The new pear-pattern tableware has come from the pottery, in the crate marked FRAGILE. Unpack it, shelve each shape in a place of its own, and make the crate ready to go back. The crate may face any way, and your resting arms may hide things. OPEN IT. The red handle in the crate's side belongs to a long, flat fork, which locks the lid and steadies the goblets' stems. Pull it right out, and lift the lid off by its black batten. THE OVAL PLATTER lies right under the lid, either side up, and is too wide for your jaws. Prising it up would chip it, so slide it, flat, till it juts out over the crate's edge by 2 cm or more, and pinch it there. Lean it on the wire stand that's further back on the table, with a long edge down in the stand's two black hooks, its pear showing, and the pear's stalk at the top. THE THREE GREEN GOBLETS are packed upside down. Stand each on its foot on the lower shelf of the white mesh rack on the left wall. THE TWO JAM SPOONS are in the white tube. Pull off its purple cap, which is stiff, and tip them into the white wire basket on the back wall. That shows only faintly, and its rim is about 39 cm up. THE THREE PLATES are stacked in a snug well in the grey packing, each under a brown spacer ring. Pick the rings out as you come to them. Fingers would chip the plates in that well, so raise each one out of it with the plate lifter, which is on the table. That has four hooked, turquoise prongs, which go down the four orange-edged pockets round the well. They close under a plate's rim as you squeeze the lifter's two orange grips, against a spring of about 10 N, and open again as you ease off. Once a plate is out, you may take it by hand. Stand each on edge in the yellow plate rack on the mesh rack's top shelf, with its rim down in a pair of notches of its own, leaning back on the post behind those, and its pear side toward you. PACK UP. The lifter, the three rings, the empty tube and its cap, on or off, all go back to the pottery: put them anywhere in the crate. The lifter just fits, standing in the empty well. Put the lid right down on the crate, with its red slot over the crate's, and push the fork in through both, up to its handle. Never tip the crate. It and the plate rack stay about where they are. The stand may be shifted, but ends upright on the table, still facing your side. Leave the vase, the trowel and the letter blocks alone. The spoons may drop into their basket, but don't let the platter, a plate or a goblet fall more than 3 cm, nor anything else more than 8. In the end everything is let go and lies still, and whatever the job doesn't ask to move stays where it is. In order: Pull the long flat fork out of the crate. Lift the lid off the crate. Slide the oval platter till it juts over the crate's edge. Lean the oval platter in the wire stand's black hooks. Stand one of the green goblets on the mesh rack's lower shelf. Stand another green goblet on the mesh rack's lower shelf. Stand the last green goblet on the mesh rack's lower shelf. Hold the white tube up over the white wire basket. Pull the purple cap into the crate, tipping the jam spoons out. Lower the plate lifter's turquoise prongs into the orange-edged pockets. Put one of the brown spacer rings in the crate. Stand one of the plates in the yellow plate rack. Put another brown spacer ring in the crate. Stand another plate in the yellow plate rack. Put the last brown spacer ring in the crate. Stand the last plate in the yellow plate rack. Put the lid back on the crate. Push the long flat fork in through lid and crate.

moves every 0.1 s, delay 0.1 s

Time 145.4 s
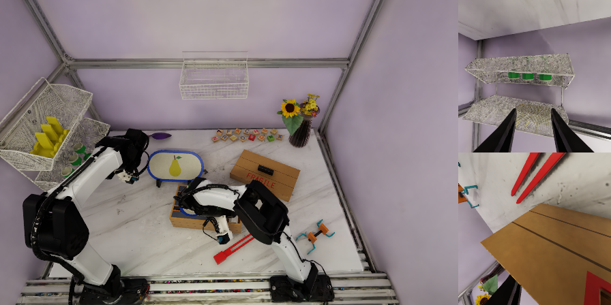C550 R505704346559577524420559510037 L385658372414543527470501404047

L498489495502499505500
L493490495502498505500
L494490495502498504500
L494491495502498504500
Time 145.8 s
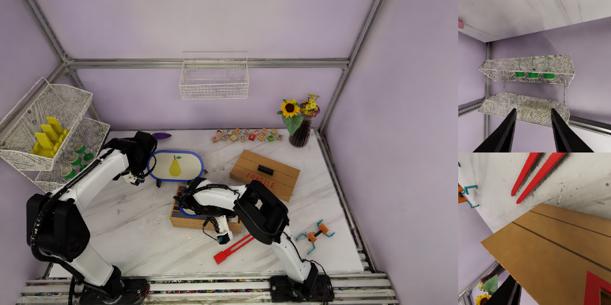C550 R505704346559577524420559510037 L389657372414541530467500406047

L495492496502498503500
L496495498
L498497499
hold
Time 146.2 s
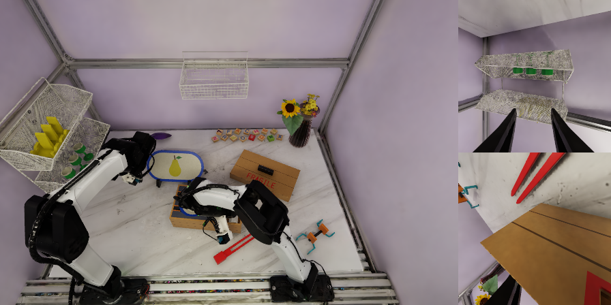C550 R505704346559577524420559510037 L387656371412538529469501405047

hold
hold
hold
hold
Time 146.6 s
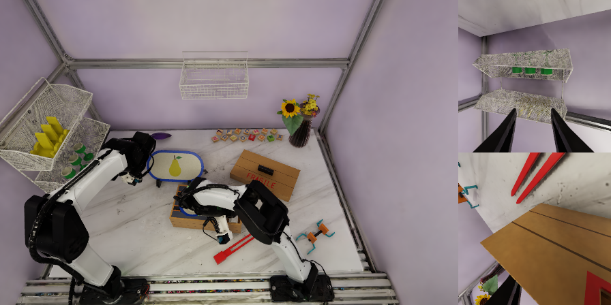C550 R505704346559577524420559510037 L387655370412538529469501405047

R501501499499500500483
R501501499499500500483
R501501499499500500484
R501501499498500500484
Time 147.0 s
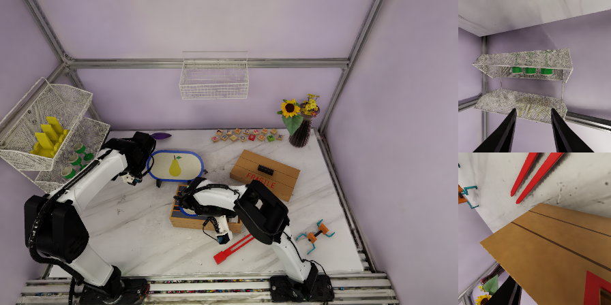C550 R505704346559577524420558510036 L387655370412538529469501405047

R501501499498500499484
R501501499
hold
R501489497497499498490
R501477496497499497490
R493470501501500501490
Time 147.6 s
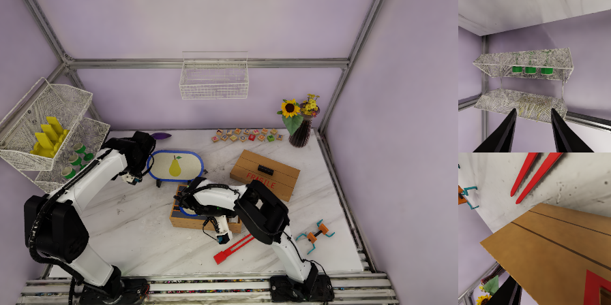C550 R505704346559577523419558512035 L387655370412538529469501405047

R484465506506499505486
R486464502509500508487 L514510497506497489500
R490467496512503512487 L528519493512494478500
R494466490513505514487 L540527490517491469500
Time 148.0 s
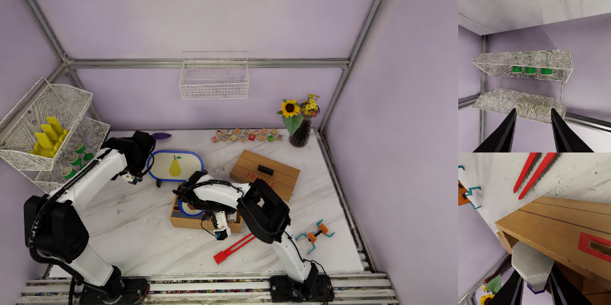C550 R504699347557579522418555514033 L388655370413540529471506405047

R494467487514506516490 L547535487518490464500
R500473487512520520490 L557541481519487459500
R506479487508534523490 L566543476521484454500
R505483489504548524490 L575538470523480451500
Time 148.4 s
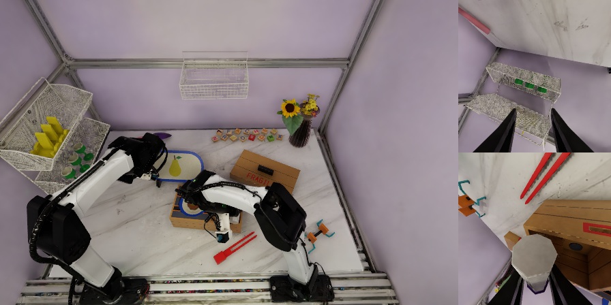C550 R506692342550584522414544527033 L402662368428561533485532407047

R504485491501557523490 L578532466523476449500
R501485489498561521490 L580522467523472448504
R497485486497563519490 L580518467520469448500
R494486485494564516490 L582511469519467448500
